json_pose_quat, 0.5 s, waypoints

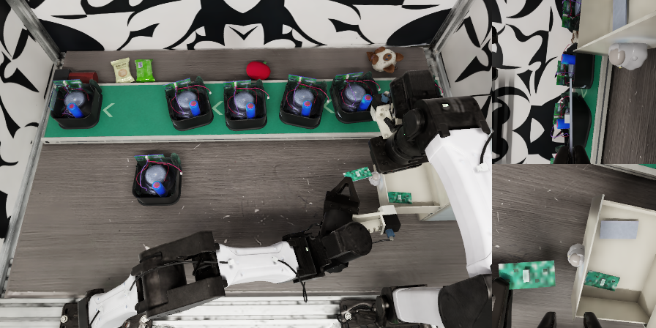R 288 -293 197, 18 -4 -98, 19 -98 7, 17. L 265 -226 133, 91 -35 -20, -25 -10 -96, 1. Camera -17 -20 881, 41 2 -91, -1 -100 -2
{"right": {"position": [0.288, -0.293, 0.197], "rotation": [0.028, 0.991, 0.100, 0.086], "gripper": 0.017}, "left": {"position": [0.265, -0.226, 0.133], "rotation": [0.307, -0.495, 0.597, -0.552], "gripper": 0.001}}

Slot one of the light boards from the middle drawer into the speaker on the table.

{"right": {"position": [0.284, -0.293, 0.199], "rotation": [0.028, 0.992, 0.099, 0.079]}, "left": {"position": [0.273, -0.084, 0.179], "rotation": [0.240, -0.700, 0.453, -0.497], "gripper": 0.000}}
